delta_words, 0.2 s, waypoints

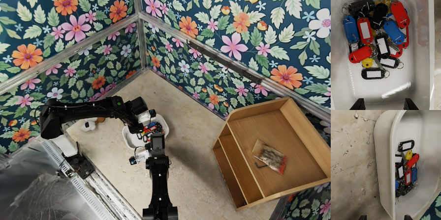R -65 897 371, -23 79 57, -30 -62 73, 38. L -130 877 474, 26 96 11, 37 0 -93, 37. Camera 1010, 0 83 56, 100 0 0

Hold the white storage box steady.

R down 1 away 2 tipaway 0 close 1 L open 1
